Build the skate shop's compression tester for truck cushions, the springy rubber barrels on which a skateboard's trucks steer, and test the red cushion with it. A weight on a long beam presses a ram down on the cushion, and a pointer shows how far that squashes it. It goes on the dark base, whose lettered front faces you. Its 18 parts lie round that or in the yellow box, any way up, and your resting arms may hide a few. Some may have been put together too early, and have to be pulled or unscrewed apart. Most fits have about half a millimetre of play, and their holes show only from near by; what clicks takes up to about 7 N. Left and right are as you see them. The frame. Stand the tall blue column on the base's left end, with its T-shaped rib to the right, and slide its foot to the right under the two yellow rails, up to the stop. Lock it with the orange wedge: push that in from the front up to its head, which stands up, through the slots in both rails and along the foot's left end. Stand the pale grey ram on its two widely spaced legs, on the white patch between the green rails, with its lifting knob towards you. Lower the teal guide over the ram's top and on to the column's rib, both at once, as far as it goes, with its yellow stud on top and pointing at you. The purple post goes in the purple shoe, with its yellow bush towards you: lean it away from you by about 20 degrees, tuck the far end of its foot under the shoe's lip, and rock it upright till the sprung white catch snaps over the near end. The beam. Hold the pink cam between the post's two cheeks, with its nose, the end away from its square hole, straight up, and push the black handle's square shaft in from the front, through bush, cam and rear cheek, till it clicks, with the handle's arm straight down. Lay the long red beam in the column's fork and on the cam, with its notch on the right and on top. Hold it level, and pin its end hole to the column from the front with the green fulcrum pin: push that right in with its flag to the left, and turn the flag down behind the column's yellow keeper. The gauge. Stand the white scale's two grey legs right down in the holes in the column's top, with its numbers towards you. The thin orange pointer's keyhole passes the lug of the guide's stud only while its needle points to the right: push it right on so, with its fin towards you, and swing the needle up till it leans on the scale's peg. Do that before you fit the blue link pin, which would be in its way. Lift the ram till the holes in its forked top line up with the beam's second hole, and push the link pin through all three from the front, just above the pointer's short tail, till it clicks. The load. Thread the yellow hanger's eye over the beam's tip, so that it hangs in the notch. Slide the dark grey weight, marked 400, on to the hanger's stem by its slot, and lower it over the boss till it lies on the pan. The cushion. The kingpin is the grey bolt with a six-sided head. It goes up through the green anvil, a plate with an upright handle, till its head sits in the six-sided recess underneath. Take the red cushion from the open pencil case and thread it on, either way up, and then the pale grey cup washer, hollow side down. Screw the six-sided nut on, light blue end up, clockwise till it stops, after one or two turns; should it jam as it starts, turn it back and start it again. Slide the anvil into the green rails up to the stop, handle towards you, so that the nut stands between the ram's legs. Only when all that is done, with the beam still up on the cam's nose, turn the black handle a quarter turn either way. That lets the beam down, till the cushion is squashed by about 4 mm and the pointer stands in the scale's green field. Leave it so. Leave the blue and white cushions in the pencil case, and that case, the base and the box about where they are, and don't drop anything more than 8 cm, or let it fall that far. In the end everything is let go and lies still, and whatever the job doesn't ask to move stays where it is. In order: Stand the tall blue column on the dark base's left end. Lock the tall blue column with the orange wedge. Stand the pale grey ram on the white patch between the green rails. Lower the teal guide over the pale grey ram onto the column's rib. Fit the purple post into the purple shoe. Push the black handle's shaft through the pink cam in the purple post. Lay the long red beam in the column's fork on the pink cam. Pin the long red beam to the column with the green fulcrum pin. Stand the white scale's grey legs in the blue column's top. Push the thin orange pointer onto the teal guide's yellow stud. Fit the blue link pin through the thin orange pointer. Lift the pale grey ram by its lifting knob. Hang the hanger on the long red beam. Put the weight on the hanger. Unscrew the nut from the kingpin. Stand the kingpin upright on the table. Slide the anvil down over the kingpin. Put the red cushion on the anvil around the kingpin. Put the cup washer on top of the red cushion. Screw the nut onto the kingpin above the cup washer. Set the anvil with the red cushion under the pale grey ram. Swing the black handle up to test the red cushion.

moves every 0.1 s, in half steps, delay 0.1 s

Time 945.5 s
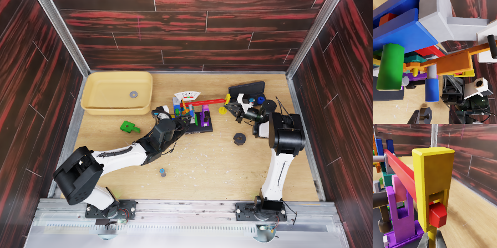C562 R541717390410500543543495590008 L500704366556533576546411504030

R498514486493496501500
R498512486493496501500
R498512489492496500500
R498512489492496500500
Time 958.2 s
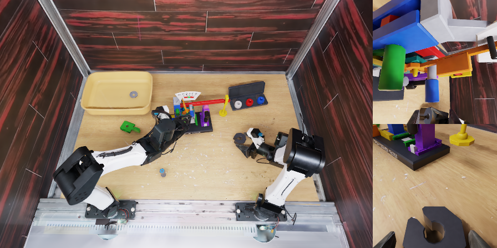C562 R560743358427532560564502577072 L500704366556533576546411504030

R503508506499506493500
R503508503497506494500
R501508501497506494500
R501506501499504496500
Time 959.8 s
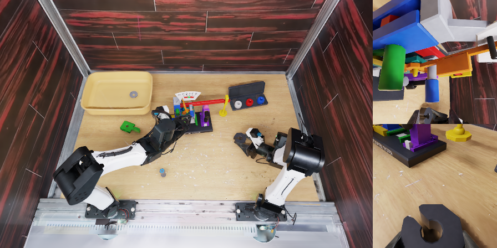C562 R560745359430534562566500575055 L500704366556533576546411504030

R500472500
R500446500
R497418506501506501490
R494394514507512505490
R489380526510522507490
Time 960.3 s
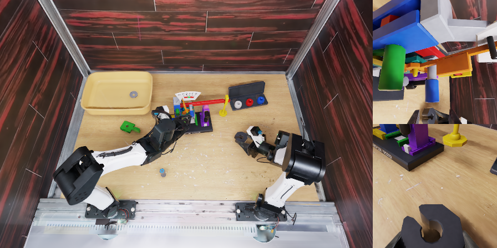C562 R561739359433537564569502572055 L500704366556533576546411504030

R489374535508534512490
R491370544508544512490
R498364551511552512490
R505376555514556512490
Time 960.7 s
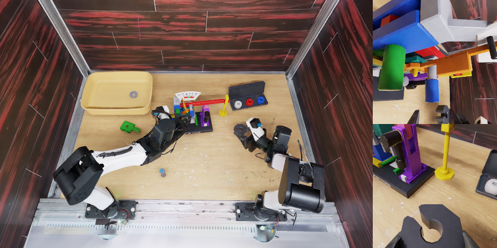C562 R557724361442536573579503561055 L500704366556533576546411504030

R509388560515560513490
R513414567515564513490
R513426573519566512490
R514448580528566510490
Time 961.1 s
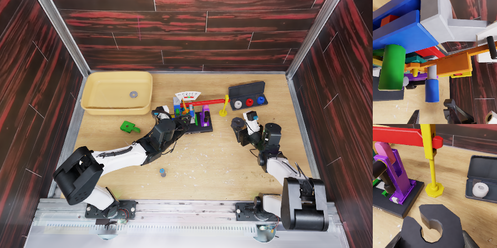C562 R554719365457538582590508544055 L500704366556533576546411504030

R515460584535562509490
R519454577539554507490
R520440569544544509490
R516422564549534509490
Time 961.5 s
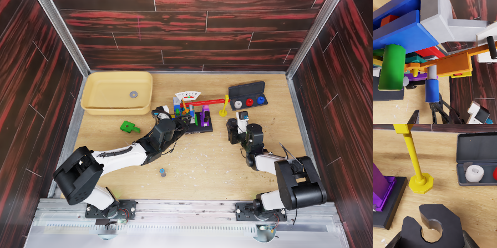C562 R551730371479546586598509519055 L500704366556533576546411504030

R509416563551526511490
R505410553546518509490
R499406550546514509490
R497404549545510508490
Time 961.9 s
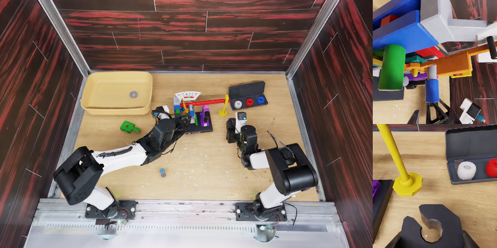C562 R552733374488543589599508510055 L500704366556533576546411504030

R494412549542508507490
R497412547541506509490
R494408549541506509490
R491406552542506510490
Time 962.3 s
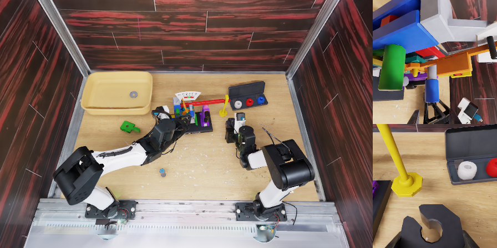C562 R551735374489543590599507509055 L500704366556533576546411504030

R489408553541506509490
R489410553541506509490
R494406549541506509490
R497402547541506509490
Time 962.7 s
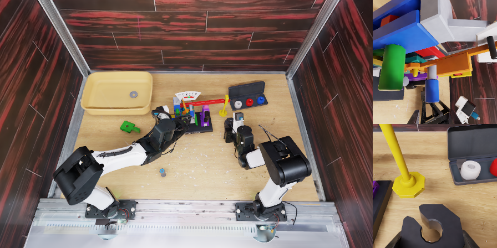C562 R550736376489542590599507509055 L500704366556533576546411504030

R498400545541506509490
R498400545541506509490
R498400545541506509490
R498402545541506509490
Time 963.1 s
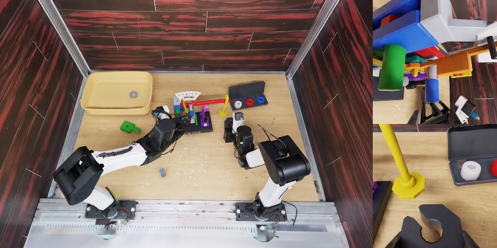C562 R550736376489542590599507509055 L500704366556533576546411504030

R497408541538504509490
R499424528531504507490
R499444517524502505490
R500460508517502504490
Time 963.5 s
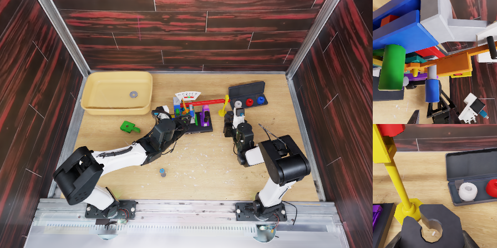C562 R550729381490532594599508507055 L500704366556533576546411504030

R498468507514500503490
R498478504508500503490
R499486501
R499492499
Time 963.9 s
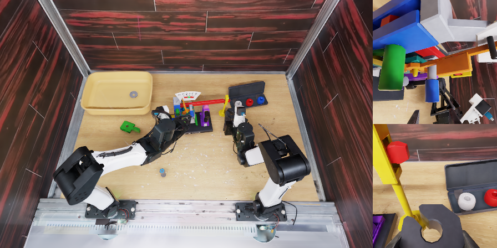C562 R550725382491526596599509507055 L500704366556533576546411504030

R499496499
hold
hold
R499504499
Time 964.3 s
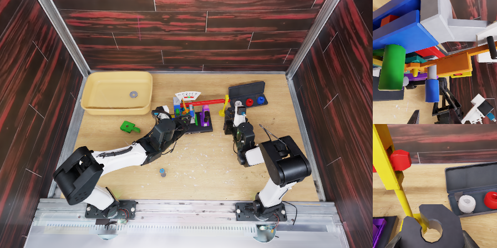C562 R550724382491525596599510507055 L500704366556533576546411504030

R499504499
R499504499
R500504500
R501504499
R501504499
R501504499
R501504499
R497504503
R491504508
R491504508
R490502512
R490508512
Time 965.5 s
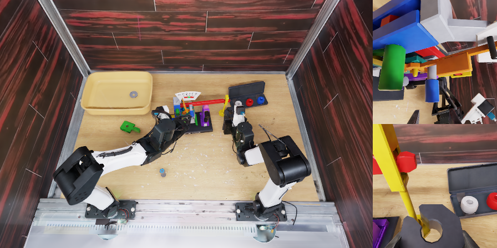C562 R548723382490525596599510508055 L500704366556533576546411504030

R488510514
R488516514
R488522514493502498490
R489526515492502497490
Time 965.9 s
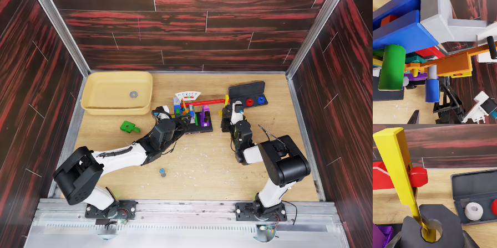C562 R546721384489522597599511509055 L500704366556533576546411504030

R489524515493504498490
R488524514493502498490
R488524514493502498490
R488526514494502497490
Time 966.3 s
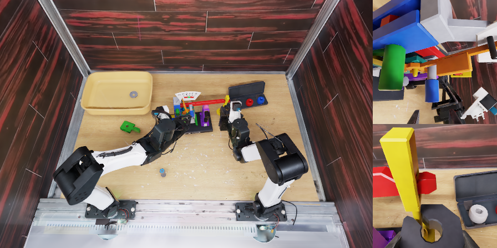C562 R544721386490523597599511508055 L500704366556533576546411504030

R487526515494502497490
R487524515494502497490
R491522511494502497490
R495520507494502497490
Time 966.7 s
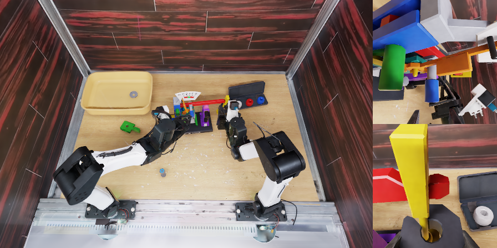C562 R542722388490523597599510508055 L500704366556533576546411504030

R498522504494502497490
R501522504
R501522504
R501522504
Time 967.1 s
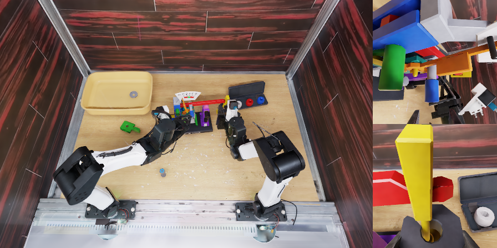C562 R542722388490523597599510508055 L500704366556533576546411504030

R500520503
R500514500
R500504500
hold
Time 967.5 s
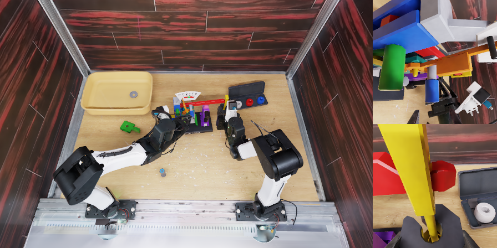C562 R542724388491526596599509507055 L500704366556533576546411504030

hold
hold
hold
hold
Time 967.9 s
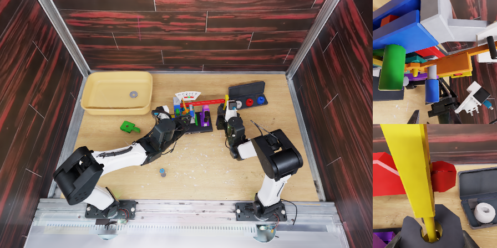C562 R542724388491526596599509507055 L500704366556533576546411504030

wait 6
R500506500
R500512500497500500490
R500518500
R500520500
R500522500
R500518500
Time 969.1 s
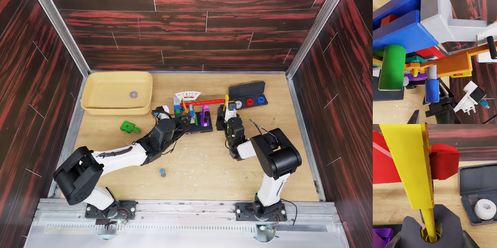C562 R542727388491528596599509506055 L500704366556533576546411504030

R500508500
hold
hold
hold
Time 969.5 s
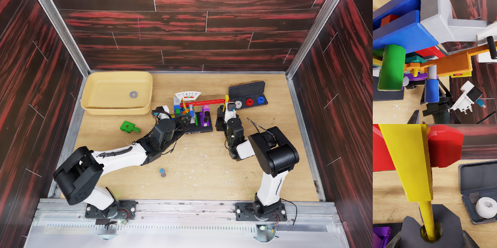C562 R542728388491528596599509507055 L500704366556533576546411504030

hold
R500504497
R500502497
R502504496
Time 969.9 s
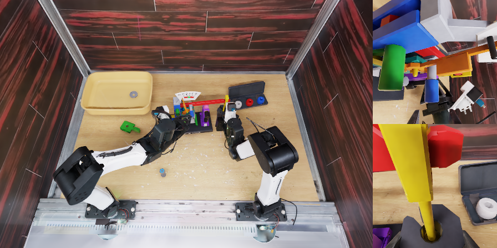C562 R542728389491527596599509507055 L500704366556533576546411504030

R502504496
R502504496
R500504497
hold
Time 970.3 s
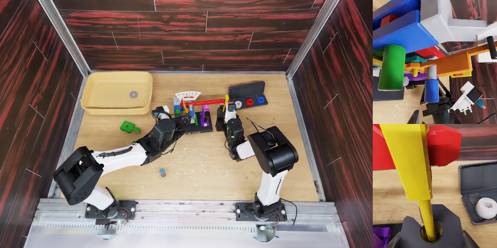C562 R542728388491526596599509507055 L500704366556533576546411504030

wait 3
R500506500
R500508500
R500510500
R500510500
R501510499
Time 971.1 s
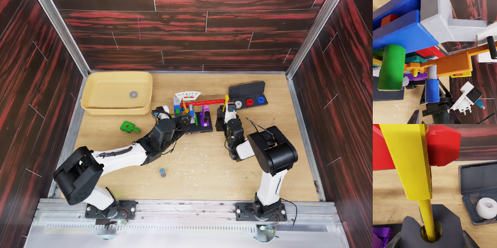C562 R542729388491526596599509507055 L500704366556533576546411504030

R501510499
R501510499
R501510499
R501510499
R501510499
R501510499
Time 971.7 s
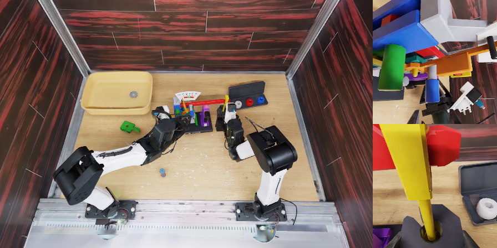C562 R542729389491525596599509507055 L500704366556533576546411504030

R501510499
R500510497
R500510497
R501510499
R501510499
R501510499
R500510497
R500508497
R500508497
R500508497
R500508497
R501508499
R501508499
R501508499
R500508497
R500508497
R501508499
R501508499
R500504500500500500490
R499500499
R500500500500500500517
R500500500500500500517
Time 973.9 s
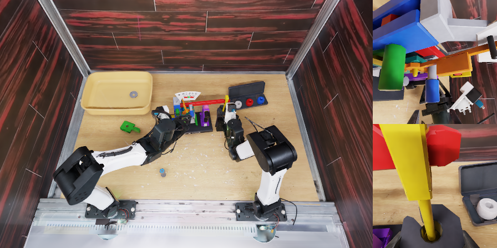C562 R542729389491525596599510507055 L500704366556533576546411504030

R500500500500500500515
R499496501
R499494501
R500492503
